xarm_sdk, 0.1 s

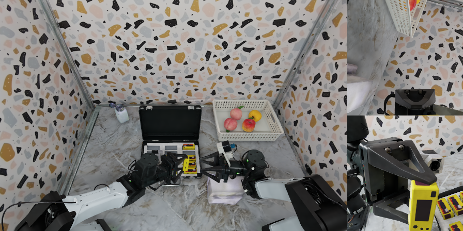R 232 -66 193, 8 100 1, 94 -7 -35, 59. L 251 11 177, 52 -80 -30, 38 -10 92, 60. Camera -126 47 873, 67 0 -74, 1 -100 0
right.set_servo_cartesian([232.3, -65.7, 193.3, -88.9, -69.8, -5.5])
right.set_gripper_position(532)
left.set_servo_cartesian([251.5, 10.8, 176.7, 108.2, 14.7, 38.2])
left.set_gripper_position(538)

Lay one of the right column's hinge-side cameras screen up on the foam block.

right.set_servo_cartesian([234.9, -62.7, 189.9, -89.8, -69.5, -4.8])
right.set_gripper_position(542)
left.set_servo_cartesian([247.7, 8.8, 195.6, 104.3, 15.2, 36.5])
left.set_gripper_position(428)
